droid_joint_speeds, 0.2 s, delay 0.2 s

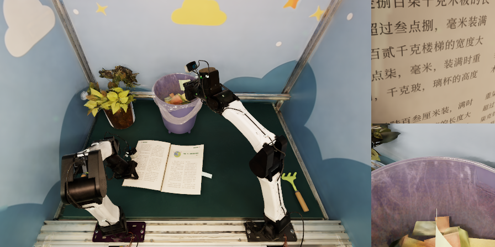R joints 34 125 131 -27 -2 0, 528 49 333, 77 53 -36, 57 -82 0, 1. L joints 13 94 49 -56 28 21, 222 274 29, -8 -50 -86, -9 -86 50, 0. Camera -146 73 872, 64 -3 -77, -1 -100 4

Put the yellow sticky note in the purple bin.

[0.00, -0.02, -0.03, 0.01, 0.00, 0.00, 1.00, 0.00, 0.00, 0.00, 0.00, 0.00, 0.00, 1.00]
